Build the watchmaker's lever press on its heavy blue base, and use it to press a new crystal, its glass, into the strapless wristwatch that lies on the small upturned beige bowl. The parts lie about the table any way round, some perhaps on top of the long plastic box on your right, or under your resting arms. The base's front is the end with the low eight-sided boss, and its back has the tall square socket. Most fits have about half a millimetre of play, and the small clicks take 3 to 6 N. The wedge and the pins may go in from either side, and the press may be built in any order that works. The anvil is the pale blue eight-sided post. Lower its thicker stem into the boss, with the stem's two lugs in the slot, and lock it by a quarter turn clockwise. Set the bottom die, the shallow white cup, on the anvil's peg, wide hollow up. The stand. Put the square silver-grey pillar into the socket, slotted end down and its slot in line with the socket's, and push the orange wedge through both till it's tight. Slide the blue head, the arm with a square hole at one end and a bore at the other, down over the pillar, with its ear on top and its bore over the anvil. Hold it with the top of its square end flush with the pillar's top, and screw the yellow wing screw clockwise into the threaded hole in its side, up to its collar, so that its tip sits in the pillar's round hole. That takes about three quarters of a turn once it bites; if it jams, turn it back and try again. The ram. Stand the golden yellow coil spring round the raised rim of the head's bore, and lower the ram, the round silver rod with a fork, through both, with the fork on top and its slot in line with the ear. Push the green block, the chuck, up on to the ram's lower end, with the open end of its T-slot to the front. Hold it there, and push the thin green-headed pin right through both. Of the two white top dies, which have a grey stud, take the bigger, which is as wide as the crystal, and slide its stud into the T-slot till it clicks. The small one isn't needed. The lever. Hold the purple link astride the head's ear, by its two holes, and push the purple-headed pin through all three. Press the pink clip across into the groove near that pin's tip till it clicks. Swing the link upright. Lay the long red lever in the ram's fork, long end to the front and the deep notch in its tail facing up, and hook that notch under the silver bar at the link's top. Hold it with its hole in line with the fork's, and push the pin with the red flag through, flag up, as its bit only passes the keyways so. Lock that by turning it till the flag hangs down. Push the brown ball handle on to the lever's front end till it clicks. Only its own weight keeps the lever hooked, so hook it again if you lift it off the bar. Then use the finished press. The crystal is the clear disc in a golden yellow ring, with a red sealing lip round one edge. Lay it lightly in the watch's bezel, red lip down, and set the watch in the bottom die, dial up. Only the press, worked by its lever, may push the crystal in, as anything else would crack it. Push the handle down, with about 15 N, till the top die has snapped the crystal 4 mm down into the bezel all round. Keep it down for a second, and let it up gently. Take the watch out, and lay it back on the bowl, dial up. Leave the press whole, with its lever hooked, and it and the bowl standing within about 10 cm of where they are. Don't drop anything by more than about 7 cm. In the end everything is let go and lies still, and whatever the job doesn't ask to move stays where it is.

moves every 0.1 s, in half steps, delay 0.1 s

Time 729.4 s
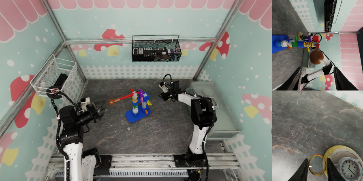C551 R557707404460573555582501558034 L459642338574513566513401506059

R569446532503530500500
R564450531506532500500
R559458525507532501500
R550466520506530503500
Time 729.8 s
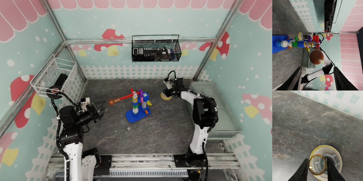C551 R565702410468572562589500545034 L459642338574513566513401506059

R537478516507524501500
R529486516510520501500
R520486514510514501500
R517498505507510501500
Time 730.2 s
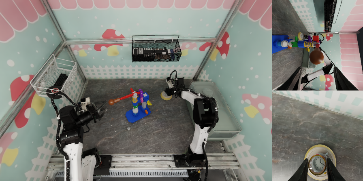C551 R569701412474571565593500536034 L459642338574513566513401506059

R514508497503506500500
R513516493
R511518491
R510522493499502499500
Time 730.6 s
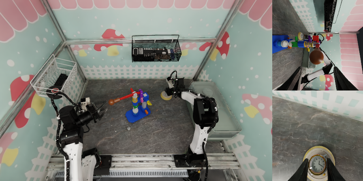C551 R569701413475570567594500534034 L459642338574513566513401506059

R510520493
R510516496
R508514494
R510514493
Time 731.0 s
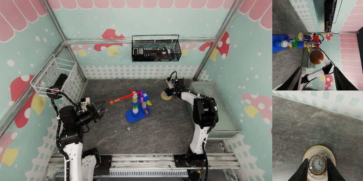C551 R569703413475570567594500534034 L459642338574513566513401506059

R510514493
R510514493
R508510494
R508504497
R507500501
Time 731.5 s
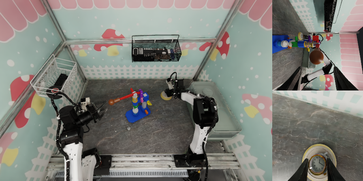C551 R570704412476571567594500534034 L459642338574513566513401506059

R506500500
hold
hold
hold
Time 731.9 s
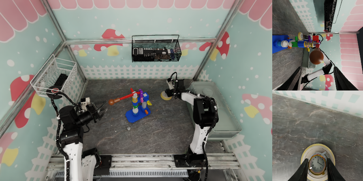C551 R571704412476570567594500533034 L459642338574513566513401506059

hold
R500504500
R500508503
R501514501
R503518500
R503520497
R501514499
